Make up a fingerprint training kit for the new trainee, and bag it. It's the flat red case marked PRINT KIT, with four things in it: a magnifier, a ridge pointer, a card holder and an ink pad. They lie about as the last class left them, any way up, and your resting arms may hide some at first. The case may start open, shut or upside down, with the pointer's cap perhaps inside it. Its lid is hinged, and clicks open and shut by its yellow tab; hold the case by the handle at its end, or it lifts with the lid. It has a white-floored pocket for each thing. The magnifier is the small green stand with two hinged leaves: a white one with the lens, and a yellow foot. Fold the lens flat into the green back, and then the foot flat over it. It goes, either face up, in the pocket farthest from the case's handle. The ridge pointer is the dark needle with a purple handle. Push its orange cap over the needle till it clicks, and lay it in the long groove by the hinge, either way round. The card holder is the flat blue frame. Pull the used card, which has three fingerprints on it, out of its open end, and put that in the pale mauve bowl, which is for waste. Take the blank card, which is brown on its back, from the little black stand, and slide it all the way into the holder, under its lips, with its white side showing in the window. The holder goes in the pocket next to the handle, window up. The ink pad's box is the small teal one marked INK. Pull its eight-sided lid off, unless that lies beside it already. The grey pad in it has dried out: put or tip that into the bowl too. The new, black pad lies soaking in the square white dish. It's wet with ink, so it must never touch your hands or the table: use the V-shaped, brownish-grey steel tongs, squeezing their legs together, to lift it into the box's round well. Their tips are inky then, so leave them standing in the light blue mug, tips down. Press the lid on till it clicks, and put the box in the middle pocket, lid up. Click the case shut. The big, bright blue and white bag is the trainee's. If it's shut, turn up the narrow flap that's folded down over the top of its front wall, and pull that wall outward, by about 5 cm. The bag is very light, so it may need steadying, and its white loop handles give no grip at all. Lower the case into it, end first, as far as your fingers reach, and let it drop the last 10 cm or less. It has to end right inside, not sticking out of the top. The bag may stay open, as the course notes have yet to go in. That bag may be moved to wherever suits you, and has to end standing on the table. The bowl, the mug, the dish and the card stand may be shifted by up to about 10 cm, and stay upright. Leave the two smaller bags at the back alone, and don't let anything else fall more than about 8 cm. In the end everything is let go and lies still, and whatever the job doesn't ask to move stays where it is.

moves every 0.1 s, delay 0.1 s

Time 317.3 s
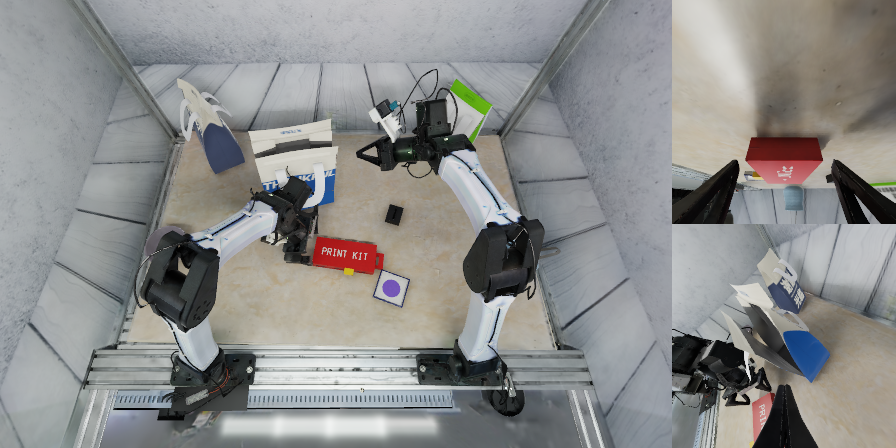C565 R512655371411540521540551576000 L482704327537593493516501599091

R501487505505494504500
R501488503505494504500
R502489501504495504500
R503491499502496504500
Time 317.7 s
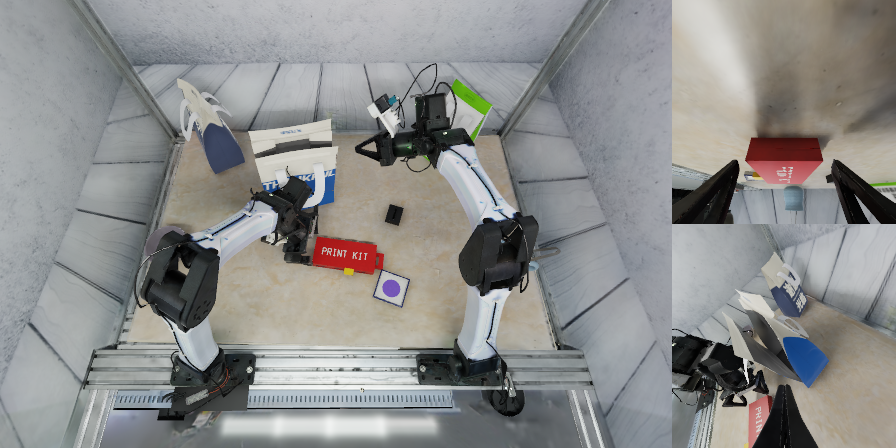C565 R511653374410538519537548579000 L482704327537593493516501599091

R503491498501497503500
R503491498502497503500
R503491499502497503500
R503492498502497503500
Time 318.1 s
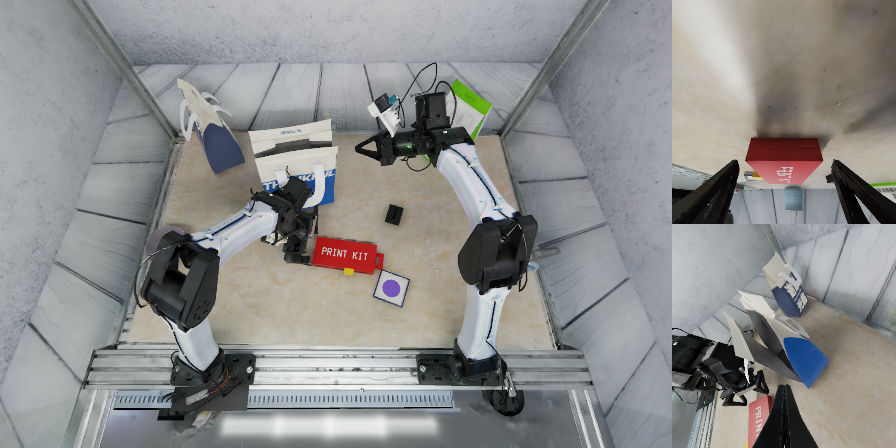C565 R511653374409538519536548580000 L482704327537593493516501599091

R503492499502498503500
R502495499
R500497499
R499498499
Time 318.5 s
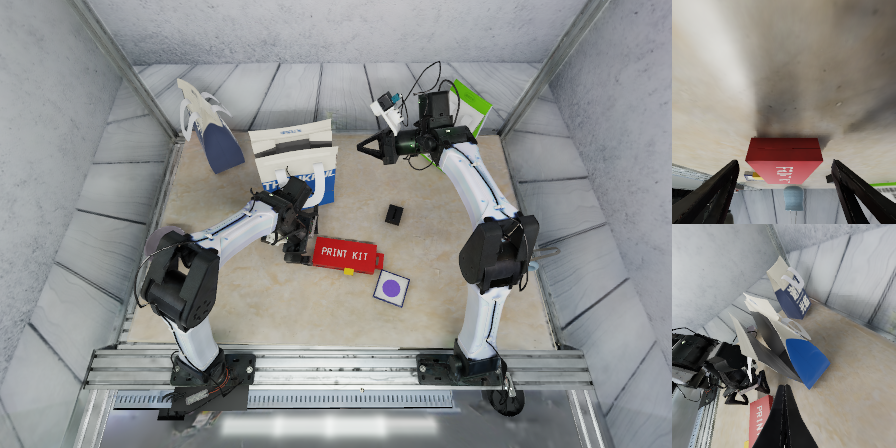C565 R512651373408535517534548581000 L482704327537593493516501599091

hold
hold
hold
hold
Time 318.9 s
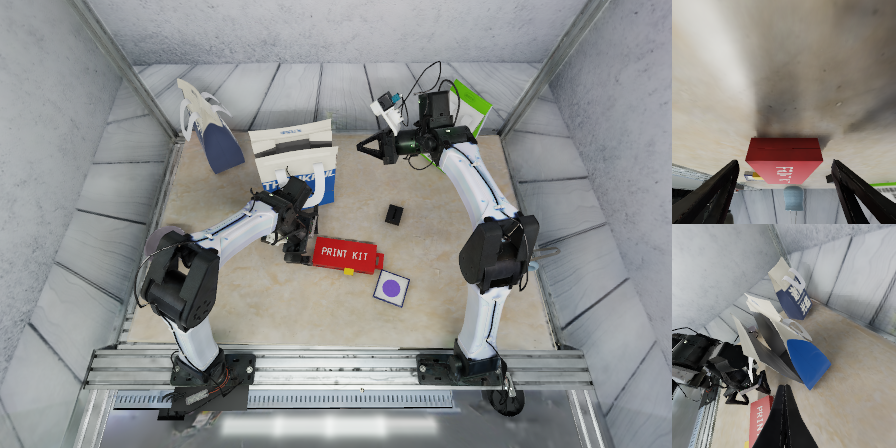C565 R512651373408535517533548581000 L482704327537593493516501599091

hold
hold
hold
hold
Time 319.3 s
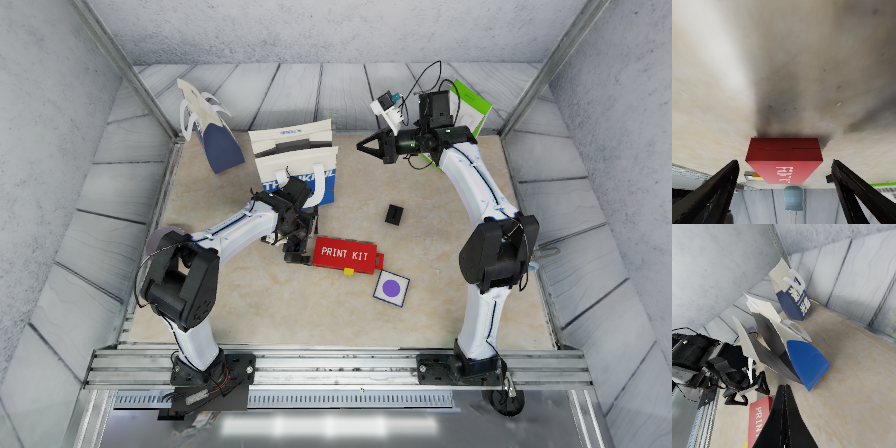C565 R512651374408534517533548582000 L482704327537593493516501599091

L502502499
L503503498
L504506498
L505508497
L504509497
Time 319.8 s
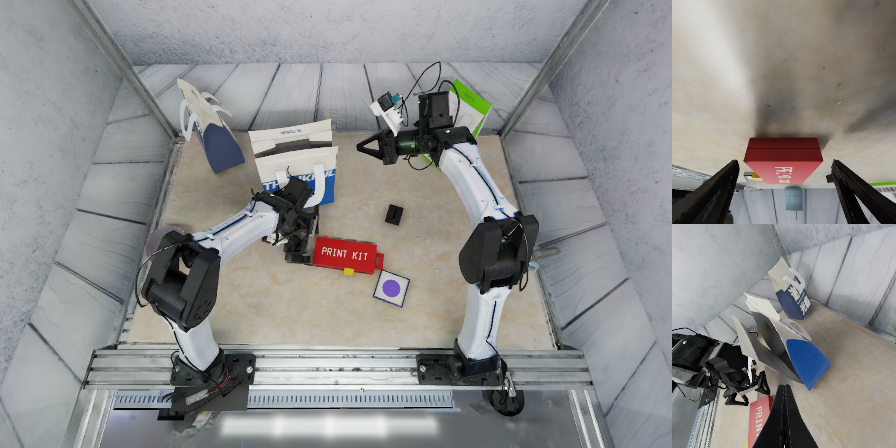C565 R512651373408535517533548581000 L483704328537593494516500599091

R500498500 L503510496
L502512495
L501513495
R501498500 L501514494
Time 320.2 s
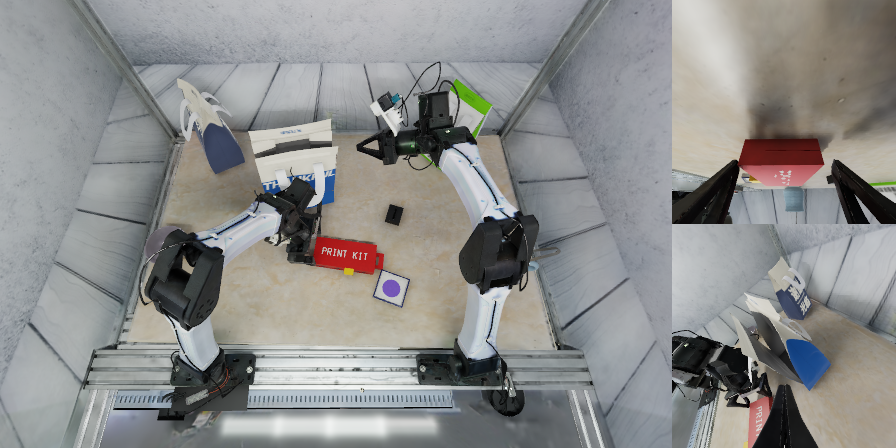C565 R512651373408535517533548581000 L485705328537593494516500599091

L501514494
L501514494
L500511494
L498509494
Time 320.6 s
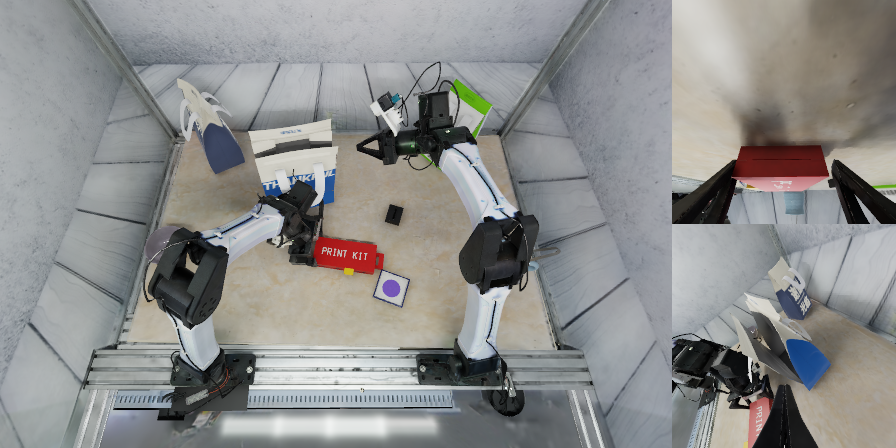C565 R512651373408535517533548581000 L486708328538592494516500599091

L498507494
L497507494
L497506494
L497506494
L498505495
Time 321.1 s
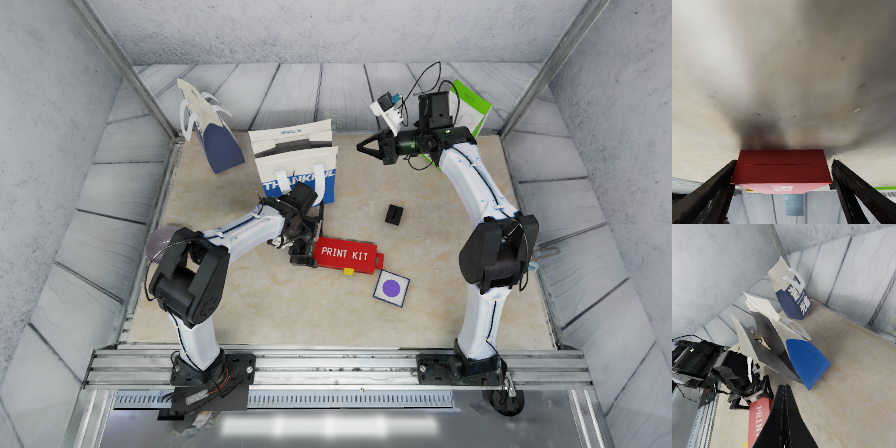C565 R512652374408535517533548581000 L485709327538592494516500599091

L499503497
hold
hold
hold
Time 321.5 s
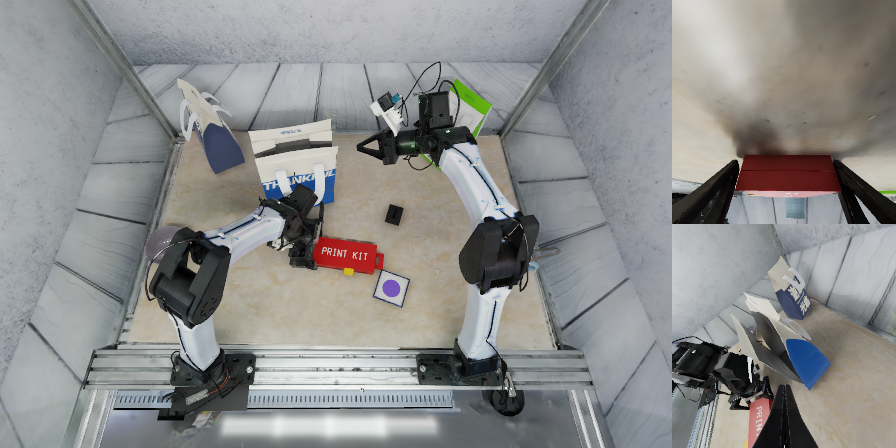C565 R512651373408535517533548581000 L485710326537593493516501599091

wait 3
L499500500501501501460
L499500500501501501460
L499500500500501501460
L500499500500501500460
